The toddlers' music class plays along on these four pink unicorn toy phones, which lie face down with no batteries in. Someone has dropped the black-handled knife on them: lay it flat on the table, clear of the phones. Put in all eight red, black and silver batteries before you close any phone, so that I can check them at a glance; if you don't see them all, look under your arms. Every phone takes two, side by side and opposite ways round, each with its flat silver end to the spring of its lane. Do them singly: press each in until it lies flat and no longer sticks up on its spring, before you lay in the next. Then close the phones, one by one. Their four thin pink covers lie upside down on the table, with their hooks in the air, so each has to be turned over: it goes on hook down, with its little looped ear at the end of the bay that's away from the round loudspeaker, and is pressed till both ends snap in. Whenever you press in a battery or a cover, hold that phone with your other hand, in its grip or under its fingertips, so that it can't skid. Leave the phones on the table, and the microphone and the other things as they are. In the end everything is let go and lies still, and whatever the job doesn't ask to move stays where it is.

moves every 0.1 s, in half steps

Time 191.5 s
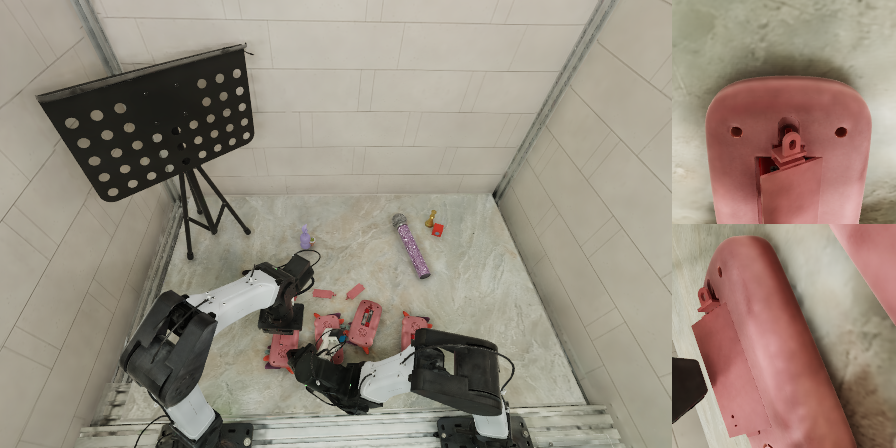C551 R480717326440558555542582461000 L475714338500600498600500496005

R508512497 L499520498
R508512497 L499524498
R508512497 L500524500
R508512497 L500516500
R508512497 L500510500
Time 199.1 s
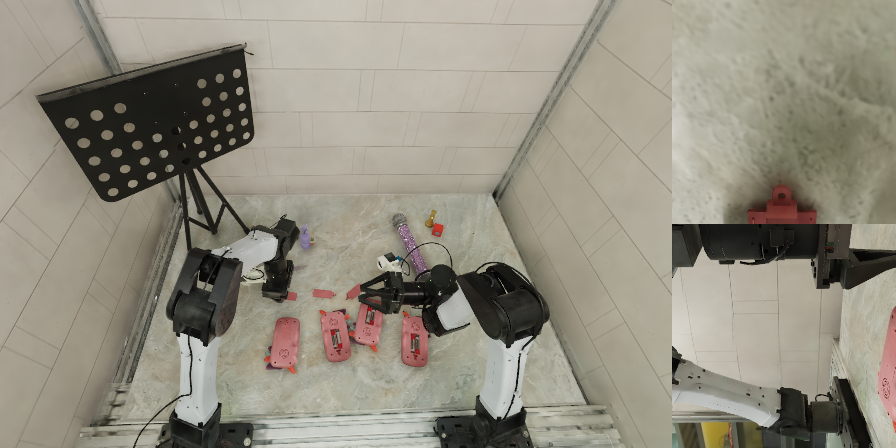C551 R522689353400503499503600499051 L469722368502600499510501599047

L497524492
L498520494
L497516495
L497514495
L497512495
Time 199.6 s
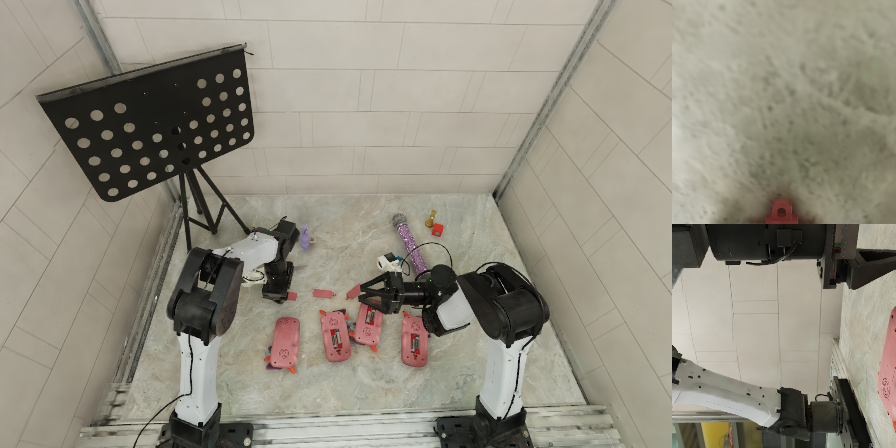C551 R522689353400503499503600499051 L469723368502600499510501599047

L495512493
L497510492
L497510492
L497508495
L497508495
L499506496498500501469
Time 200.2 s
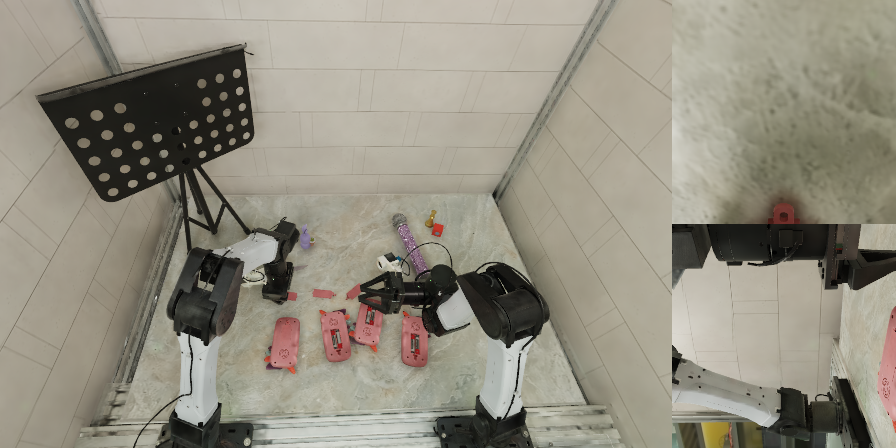C551 R522689353400503499503600499051 L469723368502600499510501599040

L501504497498500501469
L501504494498500501484
L500504493498500501494
L502474492498500501494
L504444492498500501494
L515410490498500501504
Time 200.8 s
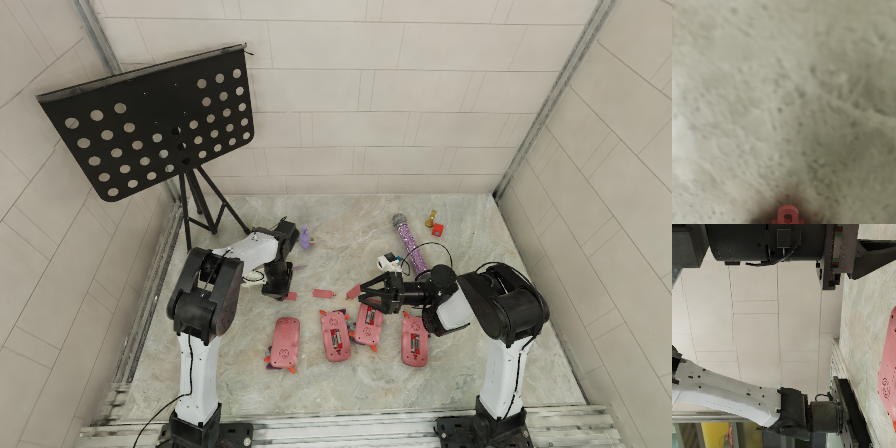C551 R522689353400503499503600499051 L469722368501600497510502599023

L527380493
L542362490507500495500
L552360481507500493500
L557378473511500480500
L557398470514500471500
